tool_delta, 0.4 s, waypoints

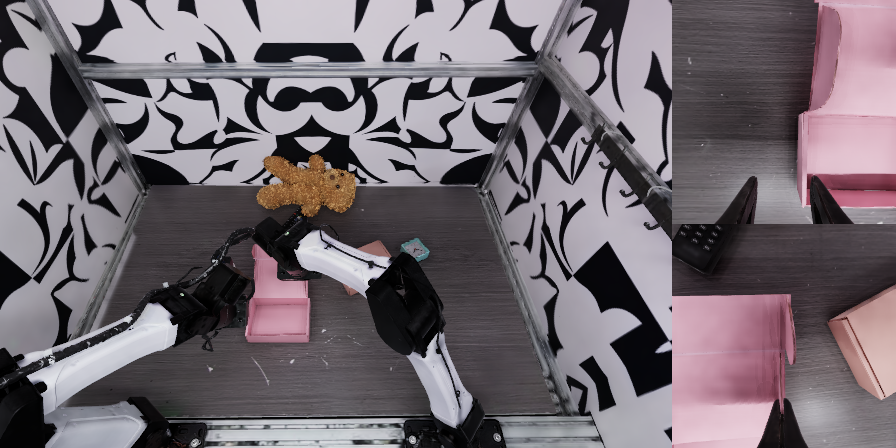R -69 781 483, 8 91 41, 100 -7 -2, 1. L -228 776 372, 0 87 49, 100 -2 3, 40. Camera 878, 1 78 63, 100 -1 0

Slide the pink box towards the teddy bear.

R502503501499513499499 L506457469478495489501
